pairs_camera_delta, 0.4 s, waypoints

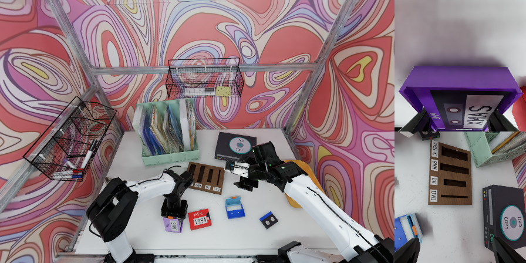R 174 178 720, -42 24 87, 22 -91 36, 82. L -99 394 770, 0 87 49, 99 6 -10, 62. Camera 843, -3 -70 -71

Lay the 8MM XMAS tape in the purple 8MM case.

R: position x=+0 y=+0 z=+0 rotation rx=+0.0 ry=+0.1 rz=+0.0 | L: position x=+2 y=+0 z=+4 rotation rx=+1.6 ry=+0.1 rz=-0.1 grip=+11
